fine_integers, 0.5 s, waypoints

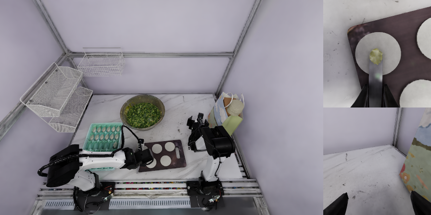R 412 -328 83, 92 -33 -19, -33 -94 2, 93. L 162 68 29, 44 -3 -90, -14 -99 -3, 19. Camera -131 -60 876, 64 -1 -77, -1 -100 0
41247,-32791,8320,22322,-3578,18307,9260,16233,6770,2891,-30507,2263,-7041,1880

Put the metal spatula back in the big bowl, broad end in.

41249,-32799,8342,22312,-3586,18316,9260,16326,6388,5766,-30695,2232,-7254,1480
